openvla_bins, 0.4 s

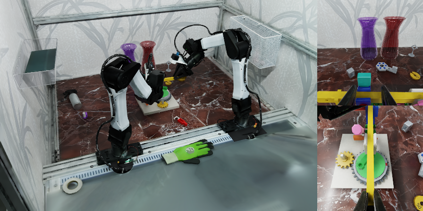R 91 -158 1436, -72 68 18, -35 -57 75, 10. L -68 -141 1356, -34 -46 82, 94 -18 28, 36. Camera 861, 0 -80 -60

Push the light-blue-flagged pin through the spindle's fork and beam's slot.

128 128 128 128 128 128 0 128 129 121 124 129 129 141
